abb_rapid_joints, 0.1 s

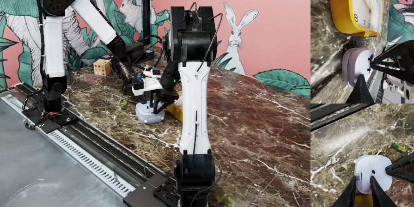R joints 46 116 86 -60 -24 -108, 213 18 54, -30 28 -91, 46 88 12, 30. L joints -17 97 43 -22 54 -10, 225 87 49, -13 -81 -57, -20 -54 82, 0. Camera -406 -567 579, 62 59 -51, 69 -73 0
T_ROB_R: MoveAbsJ [46.2,116.4,86.3,-60.2,-24.1,-108.2], vmax, fine, tool0;
T_ROB_R: g_MoveTo 30.4;
T_ROB_L: MoveAbsJ [-16.7,97.1,42.6,-22.1,53.7,-10.2], vmax, fine, tool0;
T_ROB_L: g_MoveTo 0.0;

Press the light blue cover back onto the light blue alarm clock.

T_ROB_R: MoveAbsJ [46.2,115.2,86.3,-60.3,-25.5,-108.3], vmax, fine, tool0;
T_ROB_R: g_MoveTo 30.7;
T_ROB_L: MoveAbsJ [-16.8,97.7,42.6,-22.5,52.1,-10.0], vmax, fine, tool0;
